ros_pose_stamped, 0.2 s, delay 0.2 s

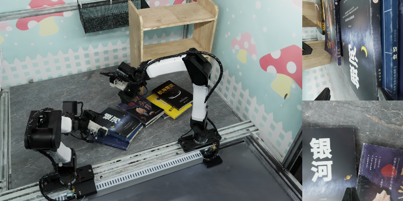R 275 -19 116, 36 27 -89, 60 -80 0, 0. L 218 116 77, 35 -79 -51, -26 44 -86, 55. Camera -726 236 1018, 70 -28 -66, -36 -93 1
right_pose: {position: {x: 0.2753, y: -0.0192, z: 0.1156}, orientation: {x: -0.924, y: -0.304, z: -0.221, w: 0.075}}
right_gripper: {position: 0.0000}
left_pose: {position: {x: 0.2177, y: 0.1161, z: 0.0772}, orientation: {x: -0.206, y: 0.844, z: -0.488, w: 0.089}}
left_gripper: {position: 0.0551}

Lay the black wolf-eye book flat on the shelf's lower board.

right_pose: {position: {x: 0.2754, y: -0.0185, z: 0.1158}, orientation: {x: -0.924, y: -0.303, z: -0.222, w: 0.075}}
left_pose: {position: {x: 0.2150, y: 0.1155, z: 0.0763}, orientation: {x: -0.206, y: 0.845, z: -0.487, w: 0.079}}
left_gripper: {position: 0.0561}
